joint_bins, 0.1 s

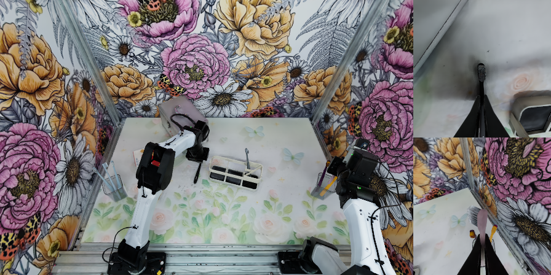R joints -23 53 43 -18 6 3, 288 -450 240, 76 -44 -48, -51 -86 0, 7. L joints -24 136 108 -52 5 -11, 445 84 15, 12 -15 -98, -25 -96 12, 7. Camera -140 55 883, 65 0 -76, 0 -100 0

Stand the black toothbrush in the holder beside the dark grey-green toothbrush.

122 128 119 141 123 126 0 127 124 126 127 128 128 0
